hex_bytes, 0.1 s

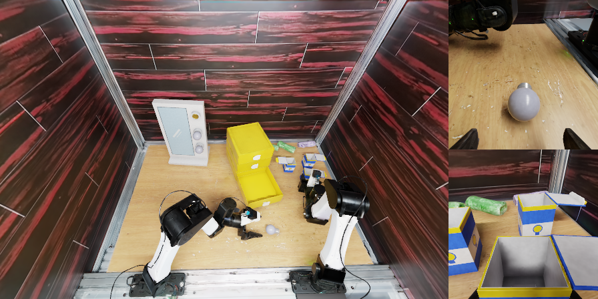R 454 831 537, 20 17 96, 98 0 -21, 49. L 161 836 282, 96 28 -9, -9 -1 -100, 76. Camera 882, 1 75 66, 100 -1 0

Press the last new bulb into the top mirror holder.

80D8027FE8008008007488008008008008008001F7
